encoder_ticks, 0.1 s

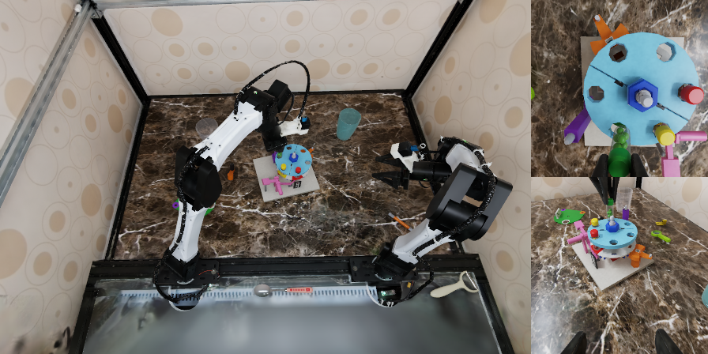R joints -32 95 62 -80 -66 -116, 272 -294 177, 35 86 -37, 93 -37 1, 55. L joints -35 125 123 -76 10 40, 362 6 166, 7 -27 -96, -98 -22 -1, 17. Camera -150 43 923, 47 1 -88, -2 -100 -2
1690,3128,2753,1134,1297,723,55,1653,3467,3446,1188,2164,2508,17

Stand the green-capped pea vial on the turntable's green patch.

1690,3128,2753,1134,1297,723,56,1653,3478,3455,1182,2164,2506,0
